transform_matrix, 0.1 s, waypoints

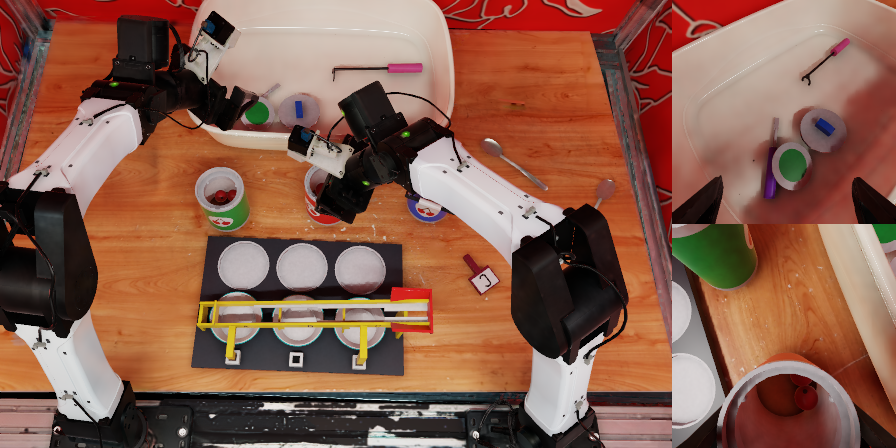R 370 7 77, 16 47 -87, 94 -35 -2, 76. L 522 169 135, 59 -52 -62, -66 -75 1, 87. Camera -12 18 860, 38 -3 -93, 1 -100 3
right matrix: 0.311 0.937 0.162 0.370 0.810 -0.350 0.471 0.007 0.498 -0.015 -0.867 0.077; gripper: 0.076
left matrix: 0.473 -0.659 0.585 0.522 -0.403 -0.752 -0.521 0.169 0.784 0.010 -0.621 0.135; gripper: 0.087

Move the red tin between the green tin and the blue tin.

right matrix: 0.310 0.937 0.161 0.370 0.808 -0.348 0.475 0.007 0.501 -0.017 -0.865 0.077; gripper: 0.035
left matrix: 0.475 -0.650 0.593 0.522 -0.401 -0.760 -0.511 0.169 0.783 0.005 -0.622 0.136
